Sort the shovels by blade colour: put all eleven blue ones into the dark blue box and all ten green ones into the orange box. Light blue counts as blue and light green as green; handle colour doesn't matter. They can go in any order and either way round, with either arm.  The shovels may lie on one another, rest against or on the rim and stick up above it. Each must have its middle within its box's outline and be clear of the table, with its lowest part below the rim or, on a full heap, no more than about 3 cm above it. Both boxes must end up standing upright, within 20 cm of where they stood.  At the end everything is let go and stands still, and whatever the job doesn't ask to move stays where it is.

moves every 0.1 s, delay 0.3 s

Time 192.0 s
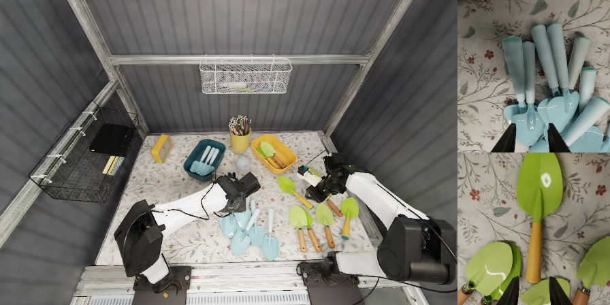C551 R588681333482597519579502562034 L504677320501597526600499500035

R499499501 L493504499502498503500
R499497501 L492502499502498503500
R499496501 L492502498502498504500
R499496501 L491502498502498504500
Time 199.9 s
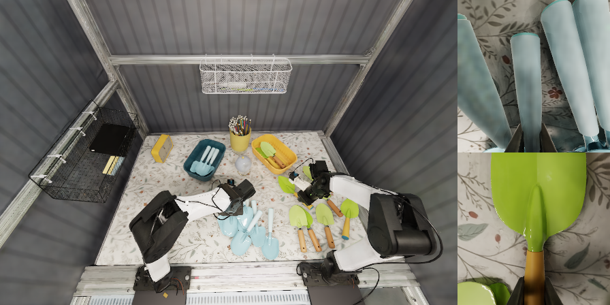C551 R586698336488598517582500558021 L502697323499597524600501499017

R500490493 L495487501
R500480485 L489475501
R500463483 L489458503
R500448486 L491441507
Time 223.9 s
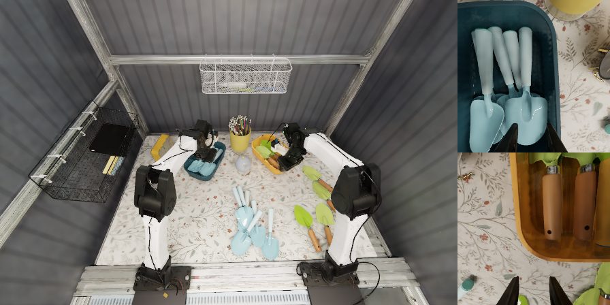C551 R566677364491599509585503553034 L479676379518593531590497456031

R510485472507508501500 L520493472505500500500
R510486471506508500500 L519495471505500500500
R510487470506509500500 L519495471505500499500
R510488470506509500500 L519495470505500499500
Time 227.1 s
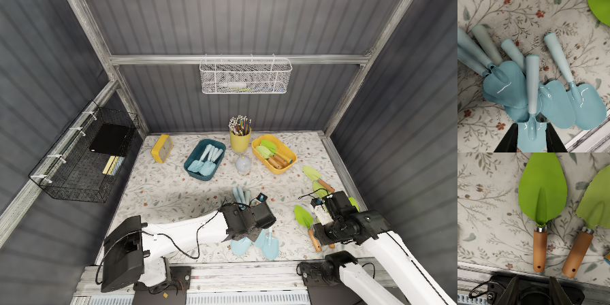C551 R585679292496599514598501521034 L522675301526591532580498440031

R500501505505500500500 L500509504502498502500
R500500504505500500500 L499507504502498502500
R500500504504500500500 L499507504502498502500
R501500503504500500500 L499507504502498502500
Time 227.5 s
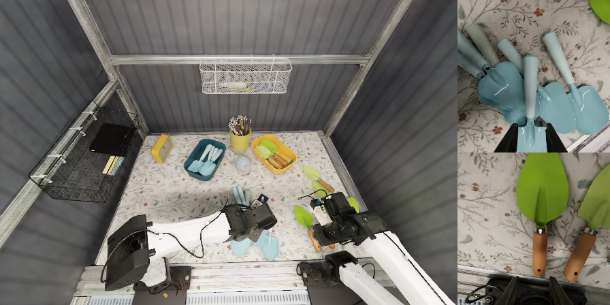C551 R585681292496599513598501520034 L523677301526591532580498440031

R501500503 L499507504502498502500
L499506504502499502500
L498504503
L499502502
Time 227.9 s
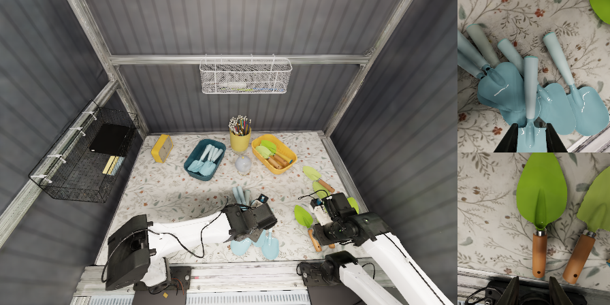C551 R585681292496599516598501520034 L523677302526591533581498441031

hold
hold
hold
hold
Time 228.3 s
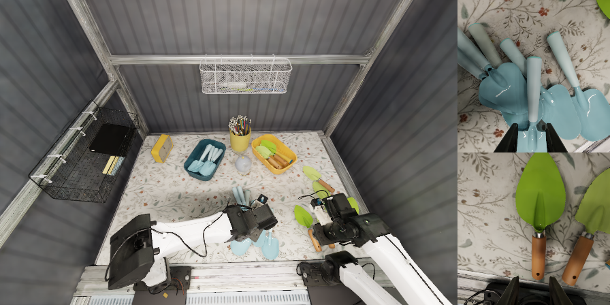C551 R585681293496598518598501520034 L523679302524591534581500442031

R501513501 L504511504
R503523503 L508521507500501500500
R503523503 L508521508
R501519507 L507520507
R499515510 L507514507501501497500
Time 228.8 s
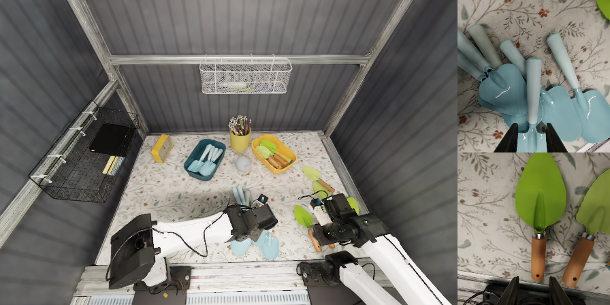C551 R586683293496598517598500521034 L524680303524591535581500442031

R499516508 L507513508501501497500
R499515506 L505513507
R498510506 L505508507
R498508505 L504506506
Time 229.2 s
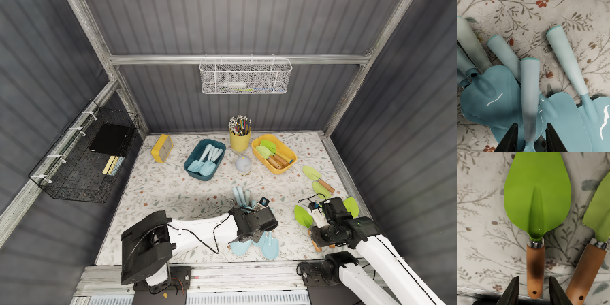C551 R587690293497599517598500520034 L525687304524591534580502441031

R499507505 L503506505
R499508504 L502508504
R499509503 L501510504
R498509503 L501509504
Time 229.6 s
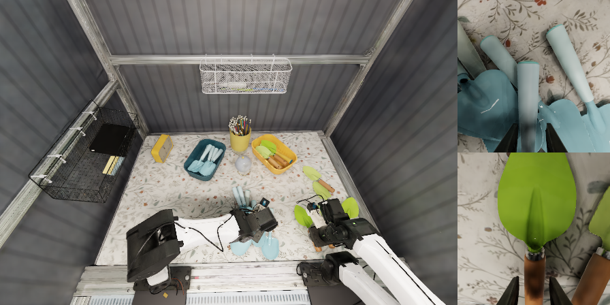C551 R587694294497598518598499521034 L527690305525590535580501440031

R499506502 L501506504
R499503502 L500503504
R499501502 L500500503
L500500503
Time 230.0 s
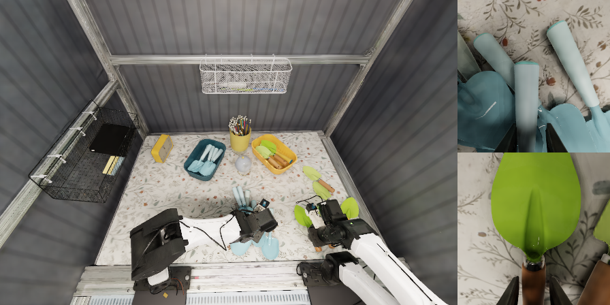C551 R587697295497598518598499521034 L527693305525590535580501440031

L499500503
L499500502
hold
hold
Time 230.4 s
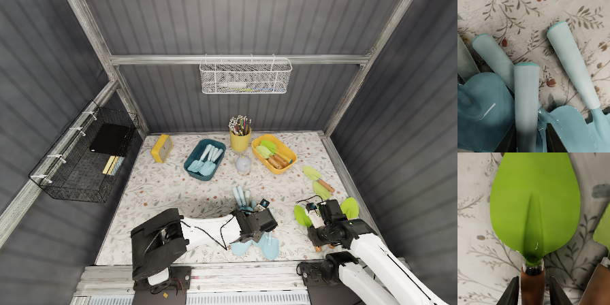C551 R587697295497598519598499521034 L527694305525590535580501440031

hold
hold
hold
hold
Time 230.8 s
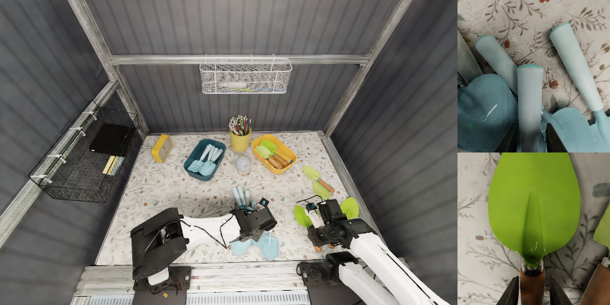C551 R587697295497598518598499521034 L527694306525590535580501440031

hold
R499500500500500501466 L500500500500500500468
R499500500500500500466 L500500501500500500468
R500500500500500500479 L500500501500500500481
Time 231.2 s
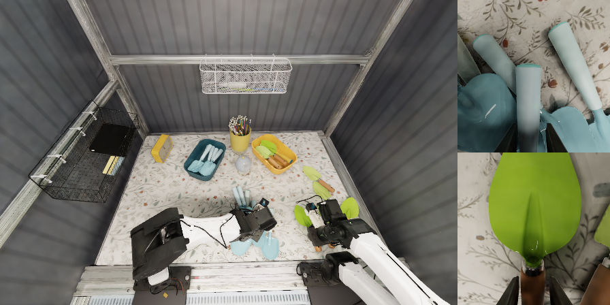C551 R587697295497598518598500521034 L527694306525590534580500440031

R500500500500500500479 L500500500500500500481
R500500500500500500479 L500500500501500500481
R500488500 L500486500
R500476500 L500472500
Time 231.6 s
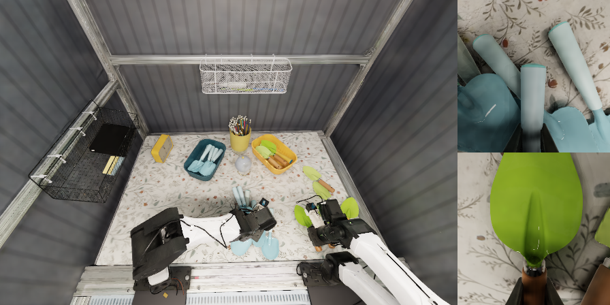C551 R587697295496598518598500520023 L527694306525590534580500440020

R500460501 L499453503
R499448503 L499436506
R498447508500498500490 L495434515501499498490
R497452511498497500490 L487442521500498499490
R496464517498497499490 L478462526499498502490
R494474522497496499490 L475474528498499503490
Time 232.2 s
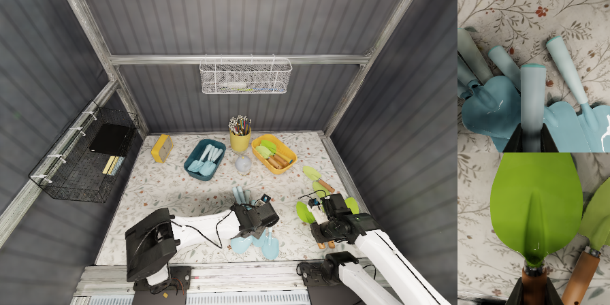C551 R587687297496598518598500521023 L528683307525590535580500440020

R493483528498495499490 L476480530
R492486534500495499490 L479481532499501500490
R492489539502495499490 L483481534500501499490
R491490543504494500490 L484482534500501499490
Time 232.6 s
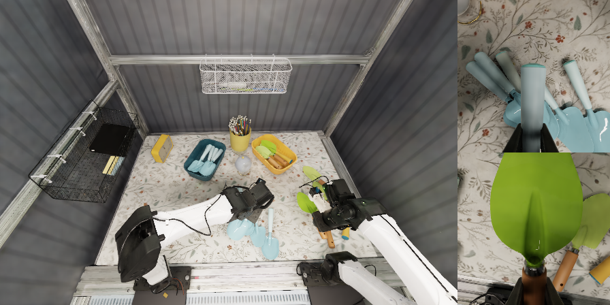C551 R586677302496599517598500522023 L523674316523591535583501444020

R491489545506494500490 L486484535500501499490
R490490546506494500490 L485489535500501500490
R489490546505494500490 L485493535499501500490
R489491546505494500490 L484493535499501500490
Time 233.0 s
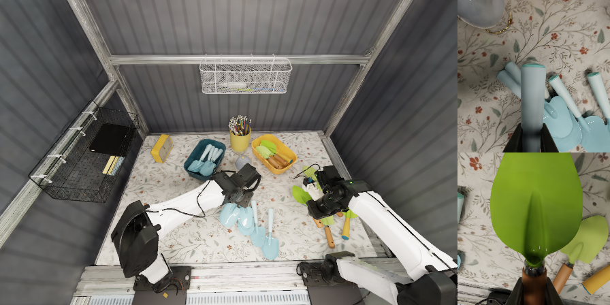C551 R584676313497599510596500527023 L514670330521591535585501447020

R490491546504493500490 L485490536499500500490
R490492545504493499490 L485489536
R489492545504493499490 L486489536500500499490
R489492544504493499490 L485491535499500499490
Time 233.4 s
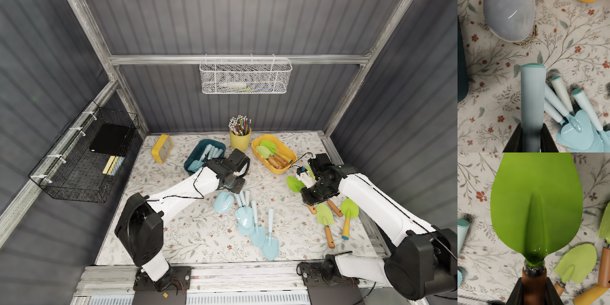C551 R581675325496599511595500531023 L506669342519592535587501450020

R490492543503493499490 L484492535
R491492543503493499490 L484492536499500500490
R490493541503493499490 L484491535
R490494539502493499490 L485491535499500500490
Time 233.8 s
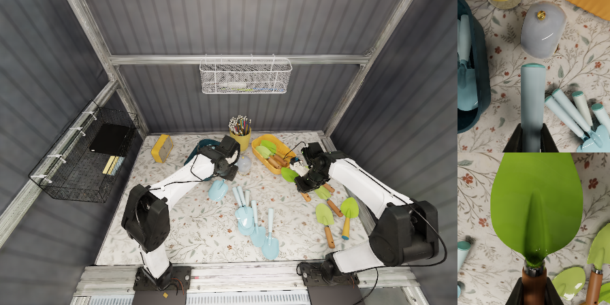C551 R579675339496599512593499536023 L500667355518592536588501453020

R490494539501493499490 L484492534498500500490
R490494539501493499490 L483492534498500500490
R490494537500493499490 L483493534498500500490
R490495535500493499490 L483494532498500500490
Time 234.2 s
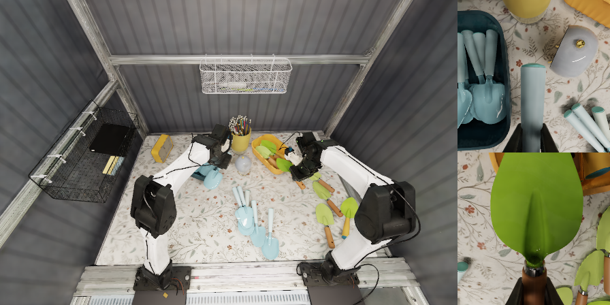C551 R576675352496599514591498541023 L493666368516592536590501456020

R490495534499493499490 L483494532497500500490
R490496534499494499490 L483495531497500499490
R489497533498494499490 L482497531499500499490
R489497532498494499490 L481501528501500498490
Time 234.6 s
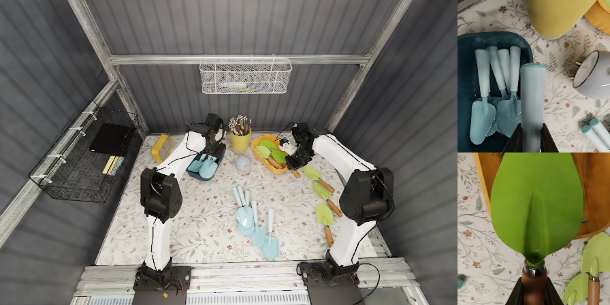C551 R574674366496599515589497546023 L487665382515592536591502458020

R489499530498494499490 L483511525501500499490
R490501529497494499490 L486518524502500498490
R491509525498495499490 L493529517499500499490
R492515521499495499490 L499533512497500499490
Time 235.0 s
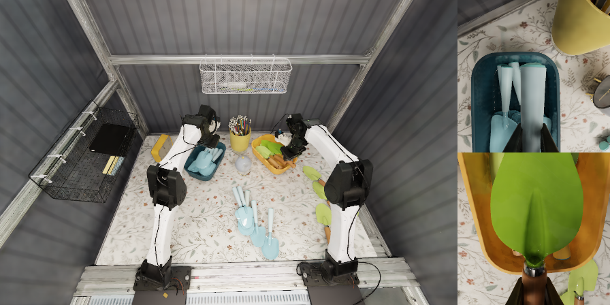C551 R571674380495599516587496550023 L479664394514591538592502461020

R494514508498496499490 L504527507497501499490
R496515504498497499490 L506527503497501499490
R496514503 L505522502
R497515504499498500490 L505520502499501499490
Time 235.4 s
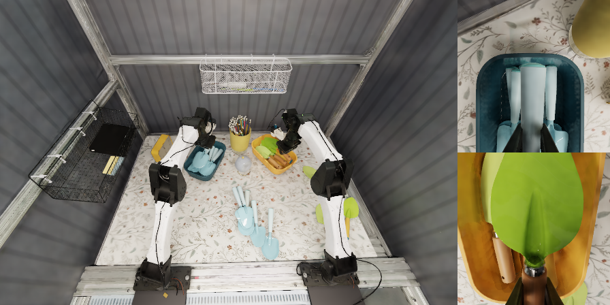C551 R570677390496598517585495553023 L475673398513592536593502462020

R497518504 L505514503
R497514504 L506502506503501498490
R497513503499499500490 L505506504
R498511502 L505507502
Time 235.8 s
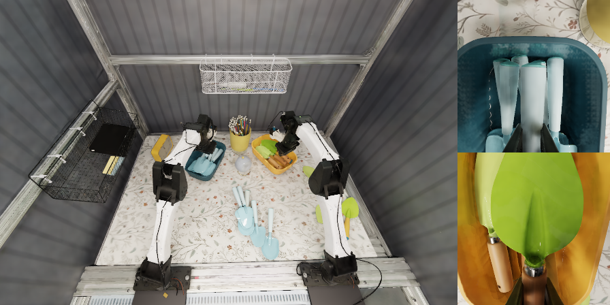C551 R570681390496599515584495554023 L475683397512594531593501462020

R498513501 L505505502
R499514500 L505500504503501498490
R499513500498499500490 L505500504503501498490
R500511499 L505500504503501498490
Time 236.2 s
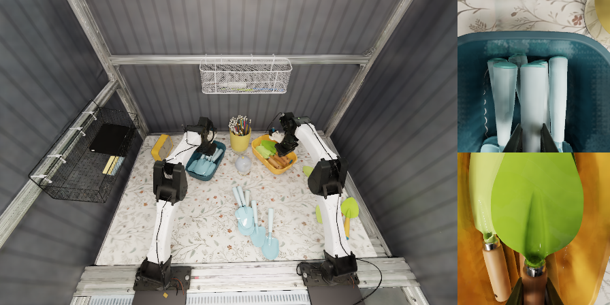C551 R570683391496599514584496554023 L475687397512594531593501462020

R500508499 L505500504503501498490
R500508499 L505500504503501498490
R500508498 L505500504
R500508498 L505499504
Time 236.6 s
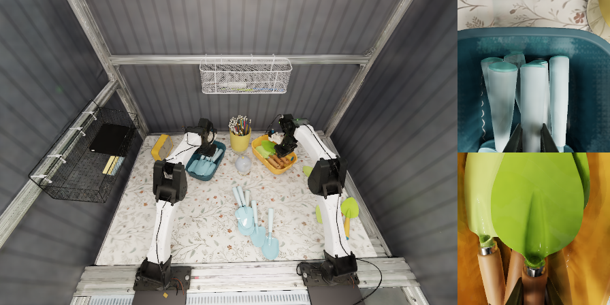C551 R569686391496599514584496555023 L475688397512594531593501462020

R500508498 L505500504
R500508498 L505499504
R500507498 L505499504
R501507498 L505499504
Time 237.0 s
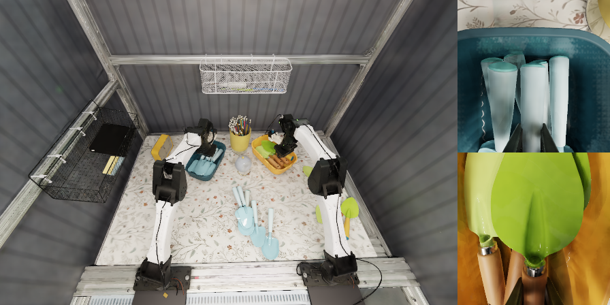C551 R569686391496599514584496555023 L475688397512594532593501462020

R501505498 L505499504
R501505498 L504499503
R501504498 L504500503
R501503497 L503500502
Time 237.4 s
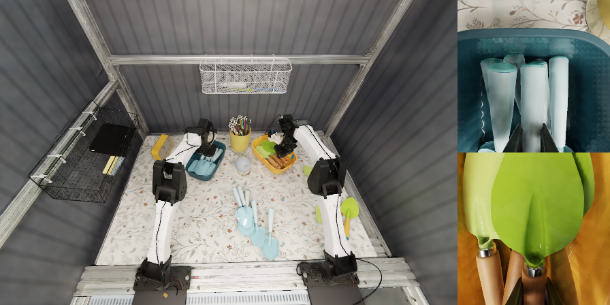C551 R569687392495599514583496555023 L475688398513594532592500462020

R501503497 L502499502
R501502497
R501502497
R501502497
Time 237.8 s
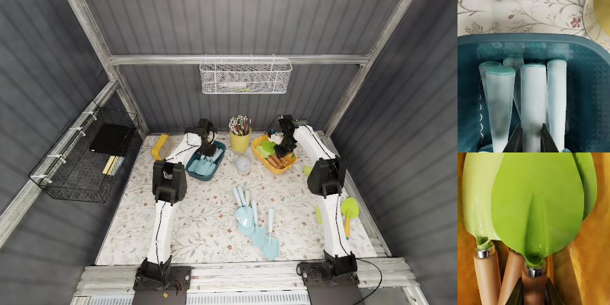C551 R569687392495599514583496555023 L476688398514593533592500462020

R501502497
R501502497
R501502497
R501502497
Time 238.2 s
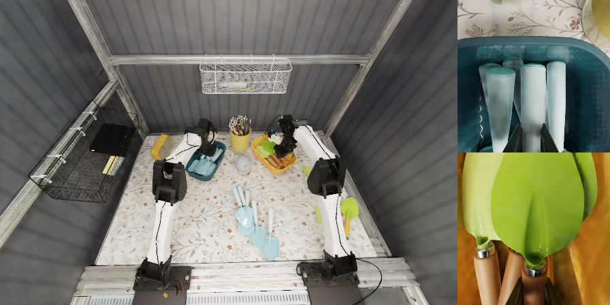C551 R569687392495599514583496555023 L476688399515593534592499462020

R501502497
R501502498 L499501498
R501502498 L499501498
R500502498 L499501498
R500502498 L499500498
R500501498 L499501498
R501501498499500500514 L499500498499499501514
R501501498499500500513 L499500498499499500513
R500501498499500500511 L500500498499500500511
R498496503
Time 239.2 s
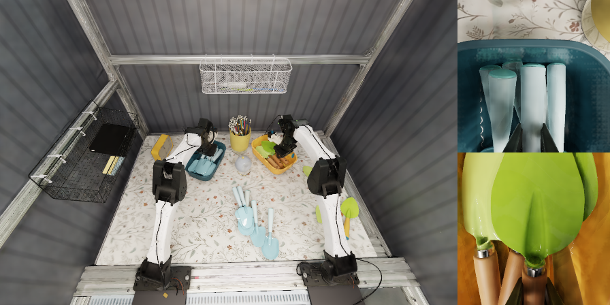C551 R569687392495599514583496555023 L476688399515593534592500461020

R496489509506500502500
R496486511507500502500
R496470509508500502500 L500486500
R497454507509500502500 L500473499
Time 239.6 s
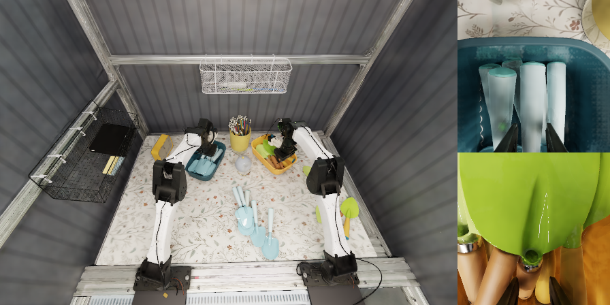C551 R571691388498600507583498555034 L476688399514593534592500461031

R500444498508501502500 L504463495500499500500
R504439487506502502500 L507463488
R509448472504504502500 L510475477497496501500
R512458464503506502500 L515480470497495501500
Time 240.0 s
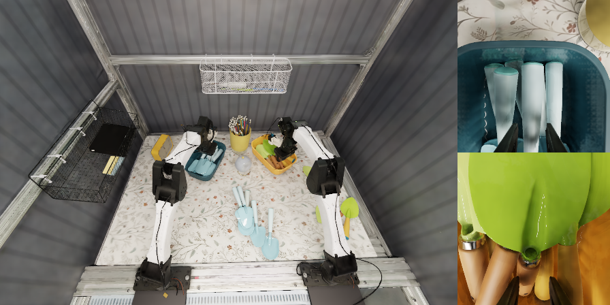C551 R570688389497600509583497555034 L476683399515593534592500462031

R514471462504508502500 L518479467499494500500
R514477470507510502500 L518475469502493499500
R515482474509511502500 L517476473504491499500
R515483476510512502500 L516479476505490499500
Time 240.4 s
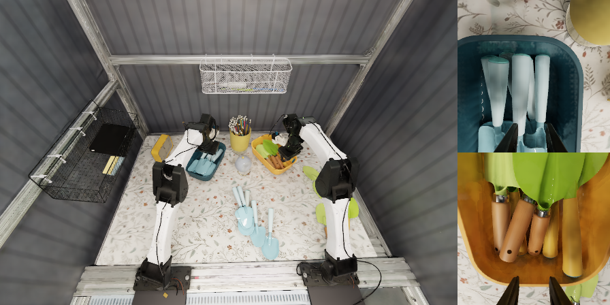C551 R572678378497600506584499554034 L479680393513595530593499463031

R515483476510512502500 L517483477505489499500
R515482477510513502500 L517485477505488499500
R516483476510513502500 L517485477505488499500
R516485475510514502500 L517485477505487499500
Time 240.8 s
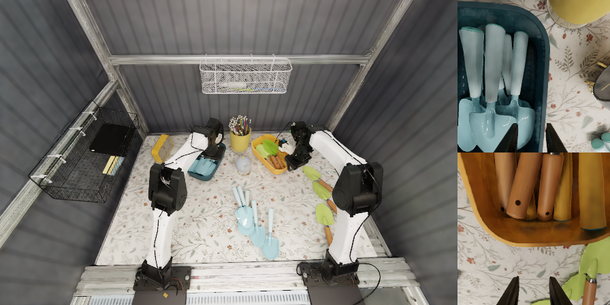C551 R577677364497600505588500548034 L485677381510595528595500468031

R516486473509514502500 L516485477505487499500
R516486473509514501500 L516485476504487499500
R516486473508514501500 L515486475504487499500
R516487472508514501500 L514487474503486499500
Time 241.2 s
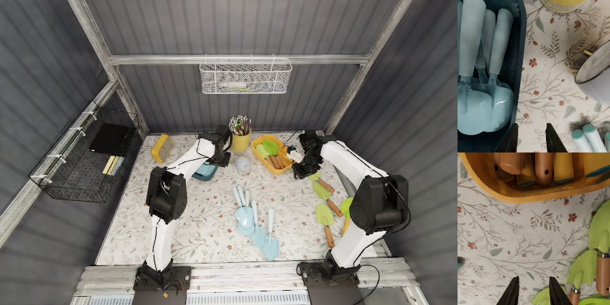C551 R581676351497600508592499538034 L492676372506596528597501476031

R516489471507514501500 L513488473503486499500
R517490469507514501500 L513488473503486499500
R517491469507514501500 L512489471502486500500
R517492469507514500500 L511489470502486500500
